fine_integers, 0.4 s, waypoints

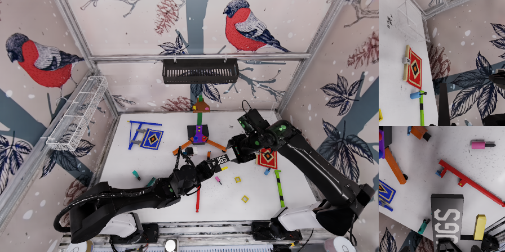R 238 -106 266, 22 40 -89, -87 -32 -36, 45. L 224 -45 222, 63 -76 -16, -18 -35 92, 8. Camera -126 65 876, 65 -1 -76, -2 -100 -1
23786,-10641,26596,-22272,14639,482,4499,22386,-4503,22177,17741,2853,7722,772

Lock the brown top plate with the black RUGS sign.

30960,-6722,31006,-22406,12286,-4619,4518,27798,6417,26221,16329,-1102,9748,49
